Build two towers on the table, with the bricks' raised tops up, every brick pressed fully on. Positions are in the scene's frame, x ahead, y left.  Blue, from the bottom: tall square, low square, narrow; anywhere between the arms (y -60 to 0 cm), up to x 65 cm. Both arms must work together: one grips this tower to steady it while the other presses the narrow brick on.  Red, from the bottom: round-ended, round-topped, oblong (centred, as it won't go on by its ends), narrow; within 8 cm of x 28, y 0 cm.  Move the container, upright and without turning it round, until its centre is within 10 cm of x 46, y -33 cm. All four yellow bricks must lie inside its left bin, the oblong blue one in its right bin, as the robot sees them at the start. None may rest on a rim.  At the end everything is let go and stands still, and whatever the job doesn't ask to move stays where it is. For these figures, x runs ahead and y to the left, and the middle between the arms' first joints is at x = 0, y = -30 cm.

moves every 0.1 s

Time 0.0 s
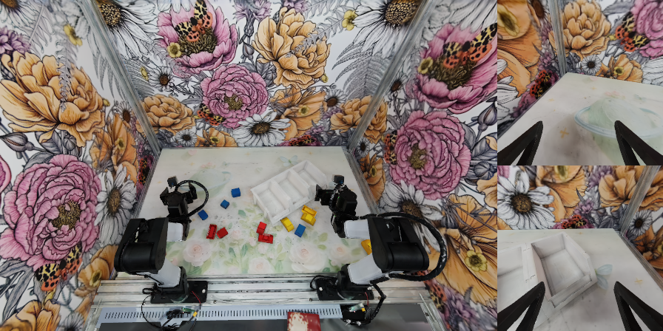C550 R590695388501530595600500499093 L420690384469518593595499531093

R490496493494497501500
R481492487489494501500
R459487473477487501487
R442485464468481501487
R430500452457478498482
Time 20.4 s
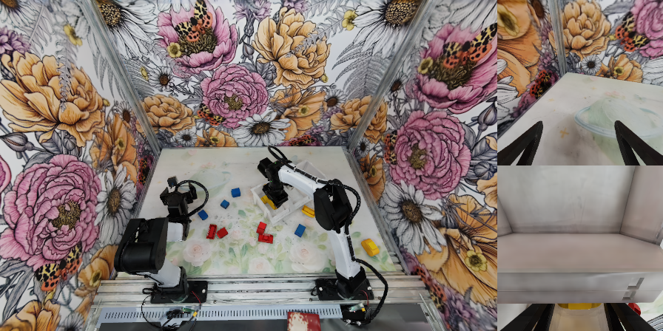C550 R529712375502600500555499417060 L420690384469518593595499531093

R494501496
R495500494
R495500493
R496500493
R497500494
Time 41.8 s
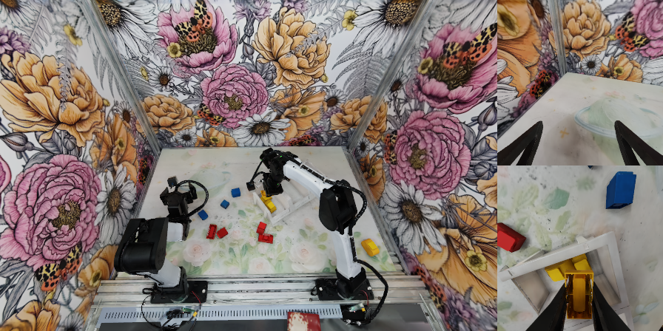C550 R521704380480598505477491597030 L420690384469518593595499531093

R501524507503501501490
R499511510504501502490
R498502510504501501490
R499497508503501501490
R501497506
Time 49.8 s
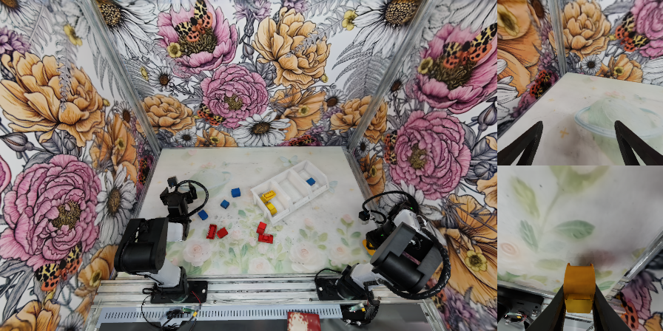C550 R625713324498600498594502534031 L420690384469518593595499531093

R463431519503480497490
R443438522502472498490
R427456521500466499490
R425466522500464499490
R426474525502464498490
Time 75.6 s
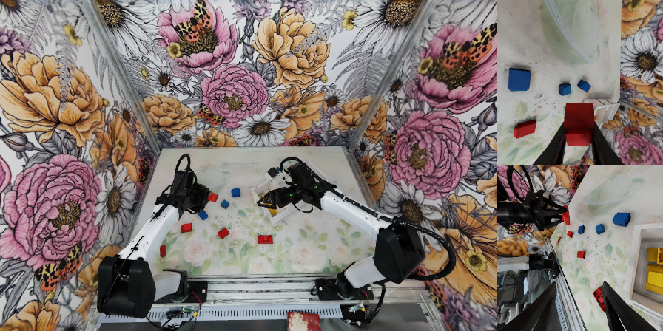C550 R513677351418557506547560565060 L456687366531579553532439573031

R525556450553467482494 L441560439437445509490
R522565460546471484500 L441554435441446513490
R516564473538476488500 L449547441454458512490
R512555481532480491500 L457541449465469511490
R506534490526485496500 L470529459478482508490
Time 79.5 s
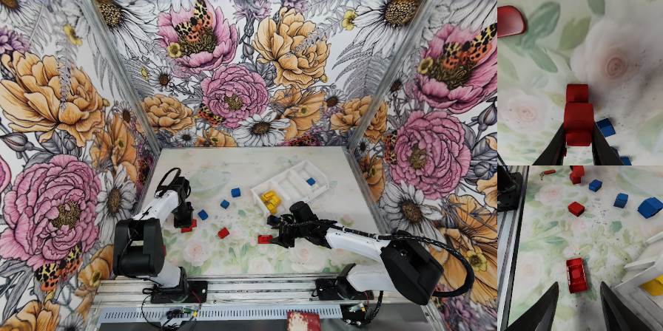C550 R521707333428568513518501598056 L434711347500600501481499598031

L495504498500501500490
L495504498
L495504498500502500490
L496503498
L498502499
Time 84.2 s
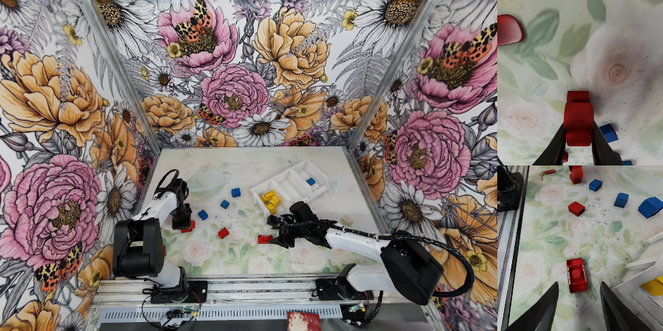C550 R521707333428568513518501598056 L432712346500600502483498599030

hold
L500505498497500499490
L500511496495500499490
L501513495493500499490
L501515495493500499490
L501516494493500499490
L501517493493500499490
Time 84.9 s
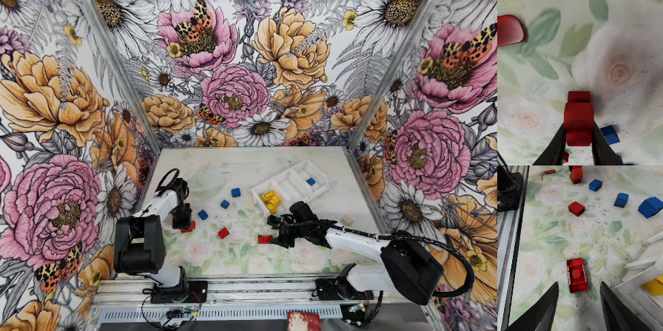C550 R521707333428568513518501598056 L432713346500600499483501599030

L501518493493500499490
L501519492493500499490
L501519492494500499490
L501519491494500499490
L501514493496500500490
L500509496499500500490
L500507497500500500490
L500504498502500500490
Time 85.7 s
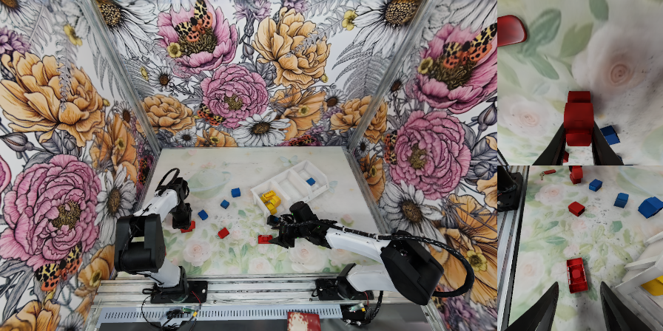C550 R521707333428568513518501598056 L432713346500600498483502598030

L500505498
L500505498
L500505498
L500505498
L500505498
L500505498
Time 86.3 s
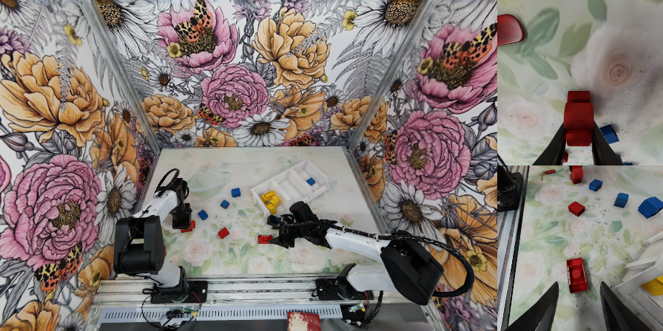C550 R521707333428568513518501598056 L432713346500600500483500599030

L500505498
L500505498
L500505498
L500505497
L500504497
L500504497
L500504497
L500499499
L500493501500500500490
L500491501
L500489502
L504488503
L509488504
L508489504
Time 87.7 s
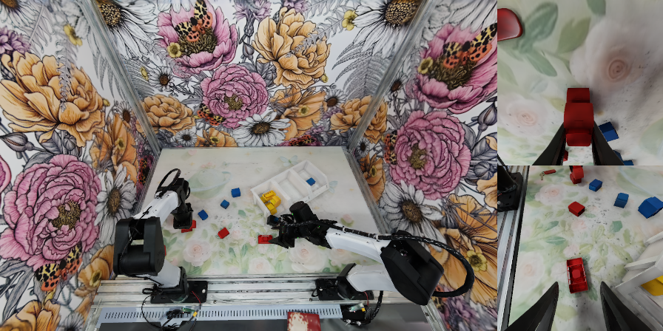C550 R521707333428568513518501598055 L433712347500600501483499599031

L504490503
L498492501
L495494501
L495494501
L496493501
L497493501
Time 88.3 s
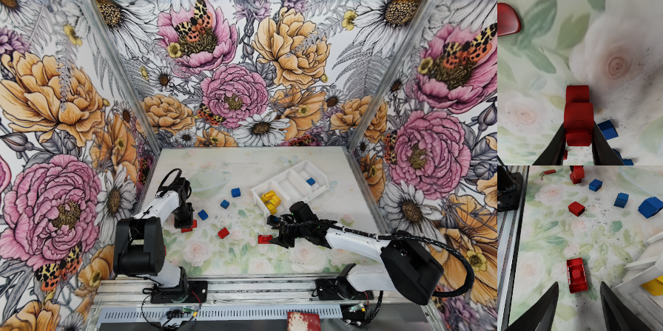C550 R521707333428568513518501598055 L434712347500600501483499599031

L497494501
L497494501
L497494501
L498494501
L499495500
L499497499
L500498498
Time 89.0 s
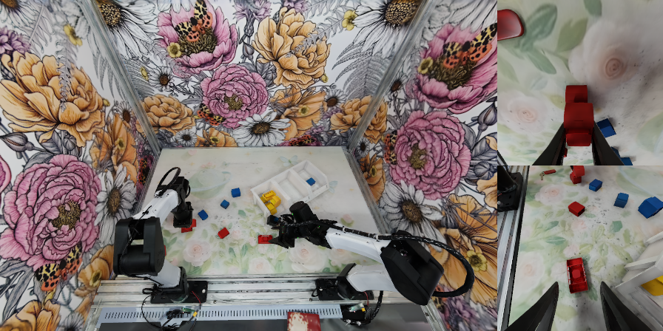C550 R521707333428568513518501598055 L434711347500600501483499599031

hold
hold
hold
hold
hold
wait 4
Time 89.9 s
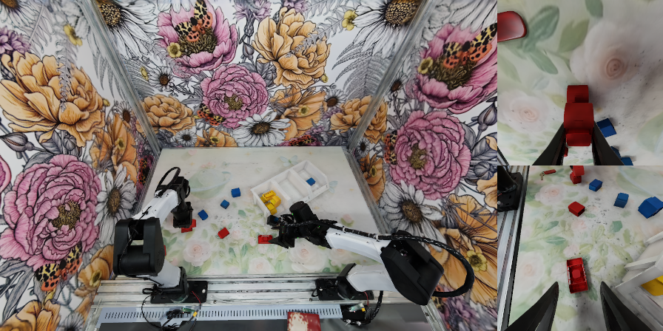C550 R521707333428568513518501598055 L433710347500600501483499599031

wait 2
L499501501
L499502500
L498503500
L497503500
L497504500
L496505499
L496505499
L496506498
L497506497
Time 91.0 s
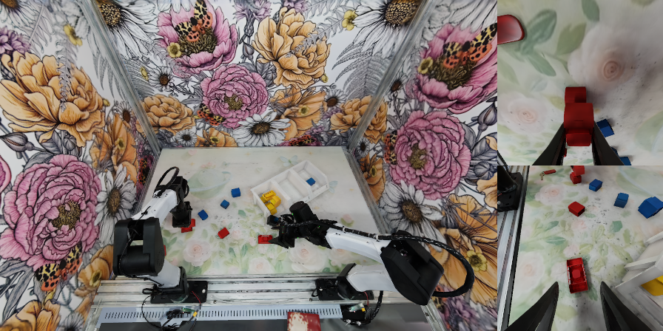C550 R521707333428568513518501598055 L433710347500600502483498599031

L498506497
L499506496
L499506496
L499506496
L499504497
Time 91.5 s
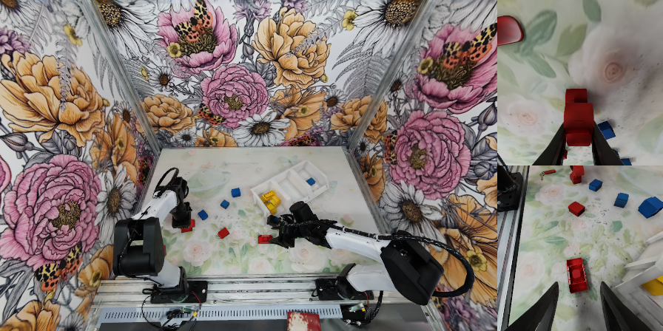C550 R521707333428568513518501598055 L432711347500600501483499599031

L500503498
L500502499
hold
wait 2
L500502499
L500503498
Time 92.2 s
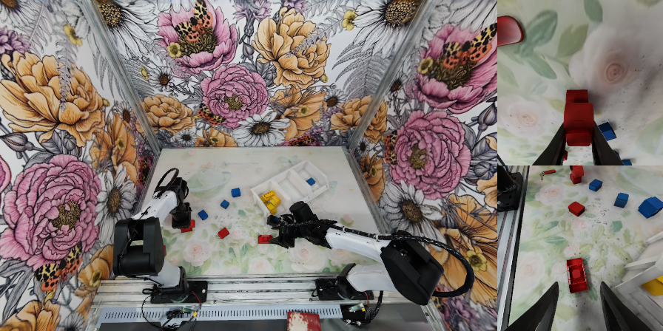C550 R521707333428568513518501598055 L432712347500600501483499599031

L500502498
L500502499
L500500500
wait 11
L500506498497500499490
L501512496494500499490
L501514495493500499490
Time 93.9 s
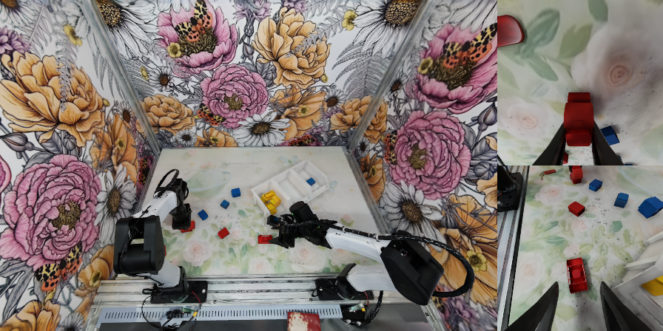C550 R521707333428568513518501598055 L432713346500600499483501599031

L501514495493500499490
L501513494494500499490
L501514494494500499490
L502515493494500499490
L502516492493500500490
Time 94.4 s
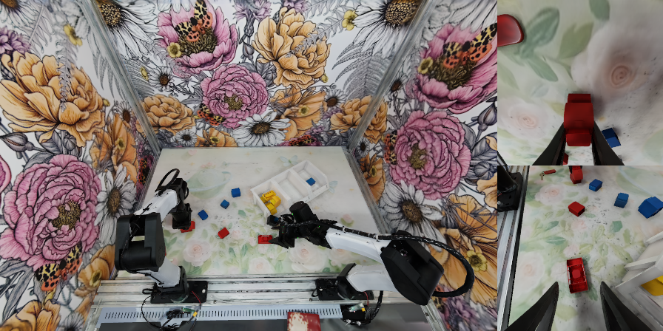C550 R521707333428568513518501598055 L432714346501600497483503598031

L502516492493500500490
L501516492494500500490
L501511494496500500490
L501506496499501500490
L501503498500500500490
L501501498502500500490
L501501498
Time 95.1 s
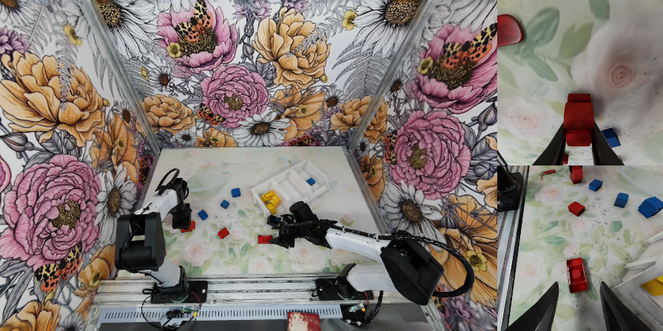C550 R521707333428568513518501598055 L432714346501600497483503598031

L501501499
hold
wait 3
L501501499
hold
hold
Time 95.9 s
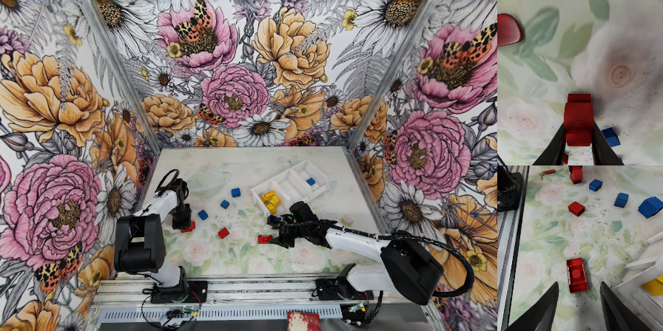C550 R521707333428568513518501598055 L432714346501600499483502599031

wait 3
R500501500500497499500
R500501499500494499500
R500502498500489499500
R499502498500484500500
R498500500500485501500
R497498499500487501500
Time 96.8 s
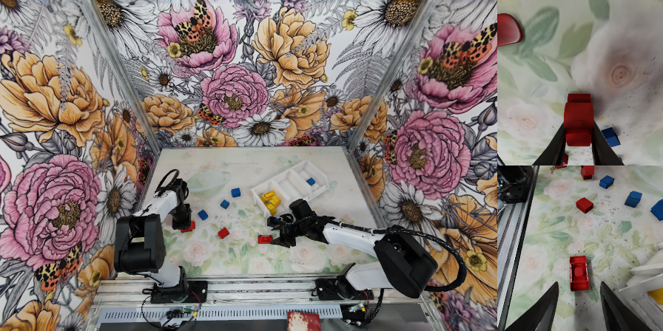C550 R522709333428569505508502600055 L432714346501600499483501599031

R497507497501490501500
R497517498500493501500
R498522500500496501500
R499523501
R499516501
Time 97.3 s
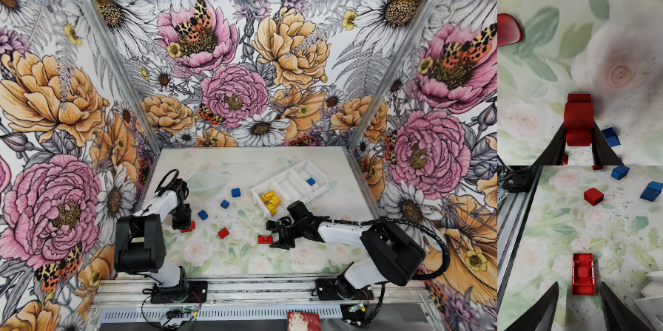C550 R522716331428569498501503600055 L432714346501600499483501599031

R498509503502499502500
R498504503502499502500
R499503502
R500504500
R501505499
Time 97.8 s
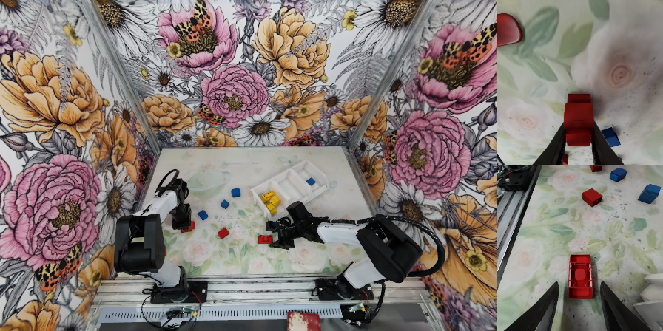C550 R521716332427568500500501600055 L432714346501600499483501599030

R501505499
R502505499
R502504499499499500466 L500501499499500500522
R501502499500499500466 L500500499499500500522
R500489500500499501481 L500488500500500500516
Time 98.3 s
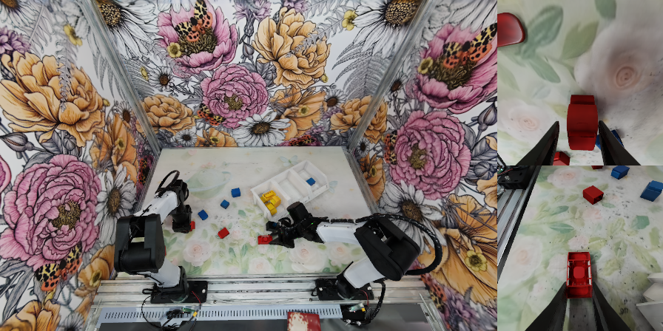C550 R521717332427568499500501600031 L432714345501600497483503598051

R500478499500500500491 L500475503
R498454503497502501491 L500449504
R494431509496505502491 L500426507503501500500
R486417521487513505490 L509427513513520497500
R485418524475521506490 L519442512521538494500
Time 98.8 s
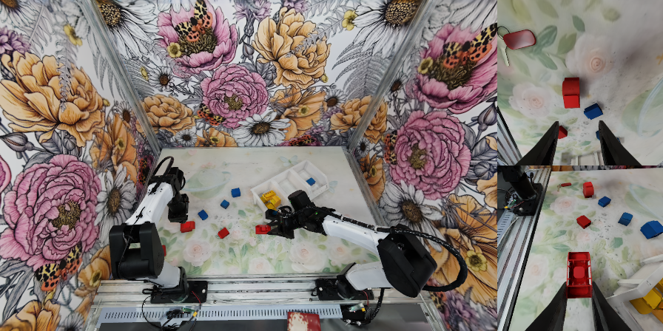C550 R518697337423564502505503600031 L433697350502600505490495599051

R482432531459529507490 L528464511526554494500
R478442537448535508490 L532473518531563496500
R473459544438538509490 L533478526537566501500
R470467548434540511490 L534477532543567504500
R468472550431540512490 L533474536548566508500
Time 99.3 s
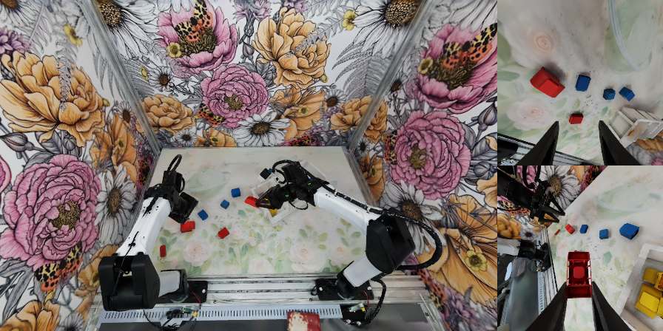C550 R507678356417556500539559571031 L443691352519593531555464575051

R466473552431539513490 L533470539552565511500
R464473555432536514490 L533467540555564515500
R463473558433535515490 L533464541559562518500
R466480554438530513490 L533461540562559521500
R469486549443526512490 L533458540565557523500
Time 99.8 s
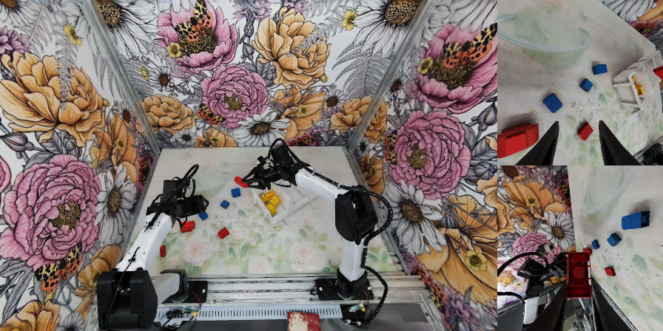C550 R493675377410543497543589486031 L453690360538574555590456496051

R477489537455519509490 L533455539568554526500
R483490528466515508490 L533452538571552527500
R490487517480509505490 L533451536573548529505
R494485511490506504490 L533450535574545530505
R496484508497503503490 L533451532576542531500
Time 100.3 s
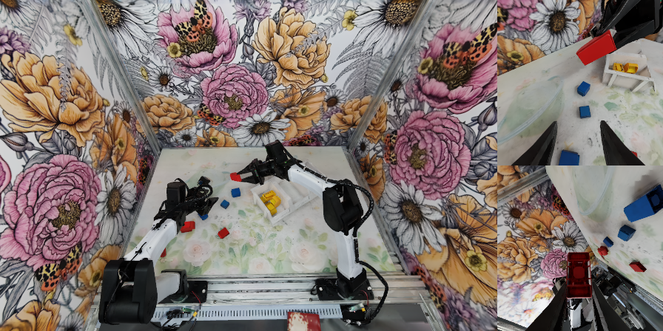C550 R488676384407537495534579449031 L462686370557547568573510432056

R497486507500503503490 L532449530577539531500
R497488507501502502490 L535451530573533528500
R498488507502502502490 L538452530568528525500
R498490506502501502490 L535457526552520517500
R499494505 L528458524538512509500
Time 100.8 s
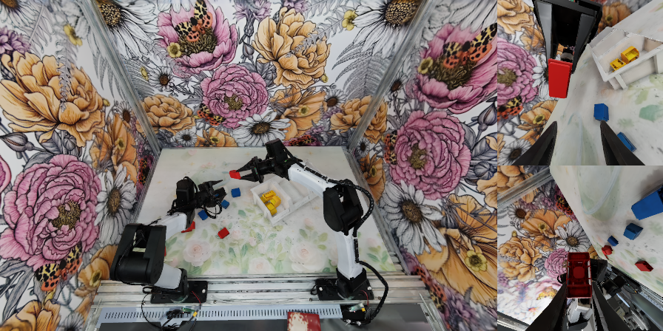C550 R488673386406535497532580449031 L474684379572526565535567435056

R500498503 L517455520529506504500
L510459515522504501500
R500502501 L504466511517502500500
R500502500 L503471509513501499500
R499502500 L503473508512501499500
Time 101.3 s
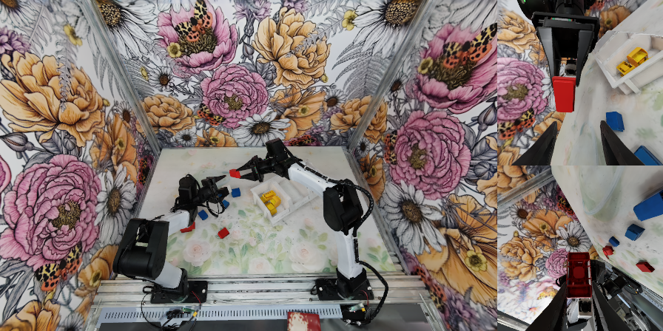C550 R488672386406535497531580449031 L477679382573519565531576443056

L503474508511501499500
L503477507510501499500
L503484504507501500500
L502493501503501500500
hold
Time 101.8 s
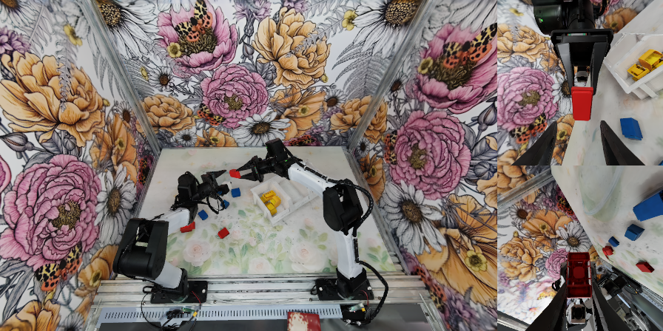C550 R488673386406535497531580449031 L478673384574512566531581450056

hold
hold
L508500501498502501500
L515499502498503501500
L520501506497503501500
L520507510496502501500
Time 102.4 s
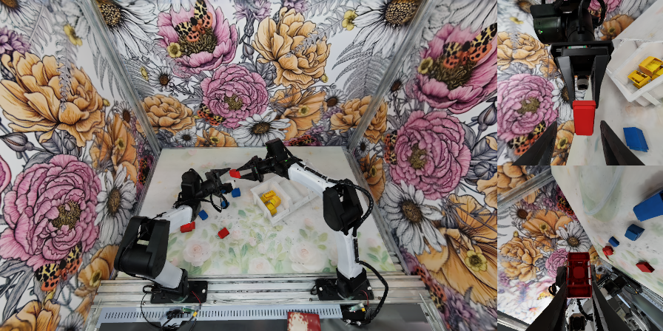C550 R488673386406535497531580449031 L483671385577511563528582450056

L515511513496499501500
L510511513496497501500
L504508509497497501500
L499504507498497501500
L497503505498497500500
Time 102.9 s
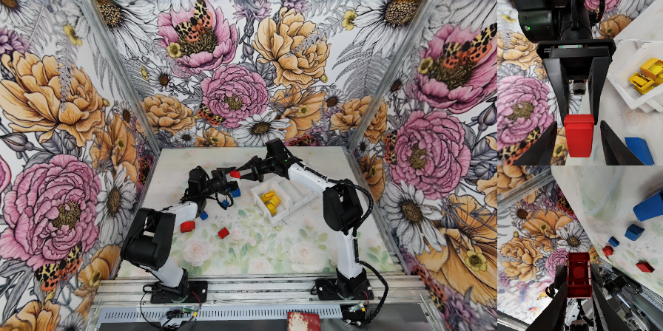C550 R488673386406535497531580449031 L487673388578513561527581448056

L497504504498497500500
L497505503497497501500
L497505503497497501500
L497504502497497500500
L498503501
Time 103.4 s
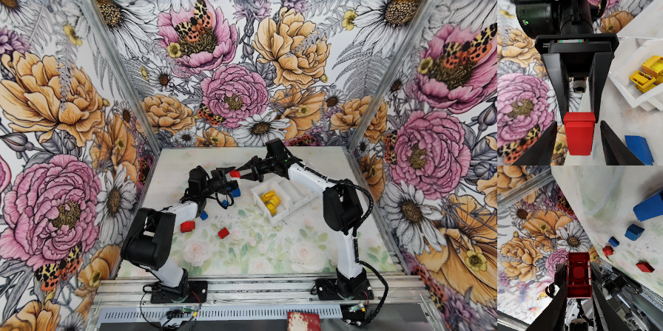C550 R488673386406535497531580449031 L487673388576514563528581448056

L499502500499499500465
L500502500499500500465
L500501499499500500481
L500501499500501500488
L500501499500501500488
L500501499500501500488
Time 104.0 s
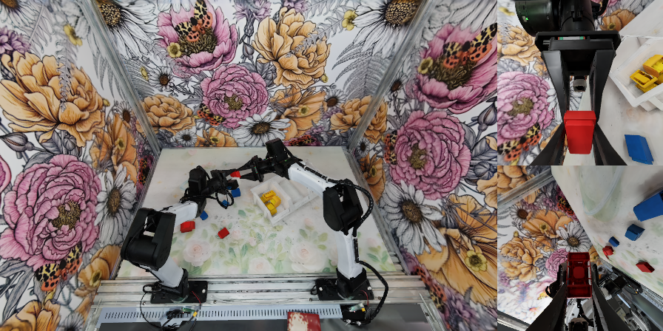C550 R488673386406535497531580449031 L487673389576515564528581448034

R501500500500500499520
R501500500500500499520
R512495500501500500515 L492499491
R522488502 L485499482
R530486501 L468508468488495506490
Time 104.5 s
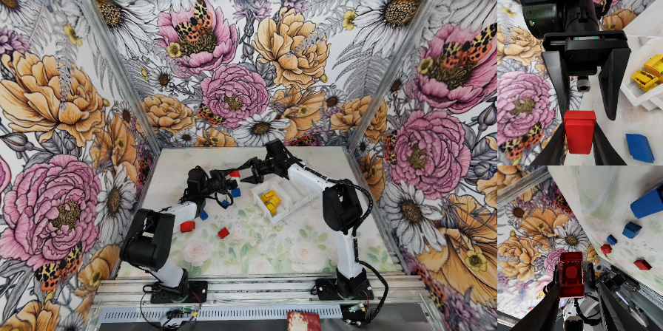C550 R488673385407535494533579448050 L485673387575515564528580447032

R537483503 L452517457478487512490
R534485505501504499500 L441524455469480520491
R519486493 L442535455462477525491
R505490485 L439554454453477530491
R500492482499497500500 L435560452449478534490
